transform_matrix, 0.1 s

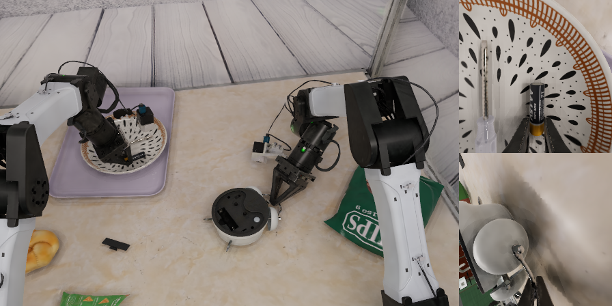R 327 -174 21, -44 61 -66, 34 -56 -75, 5. L 496 151 27, 7 -32 -95, -94 -35 5, 14. Camera -123 0 718, 65 -10 -75, -16 -99 0
right matrix: 0.830 0.340 -0.443 0.327 0.557 -0.563 0.611 -0.174 -0.042 -0.753 -0.657 0.021; gripper: 0.005
left matrix: 0.347 -0.935 0.070 0.496 -0.881 -0.350 -0.318 0.151 0.321 0.049 -0.946 0.027; gripper: 0.014

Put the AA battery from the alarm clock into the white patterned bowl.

right matrix: 0.830 0.339 -0.443 0.327 0.556 -0.564 0.611 -0.174 -0.043 -0.753 -0.657 0.021; gripper: 0.000
left matrix: 0.324 -0.939 0.110 0.504 -0.875 -0.342 -0.343 0.154 0.360 0.015 -0.933 0.037; gripper: 0.010
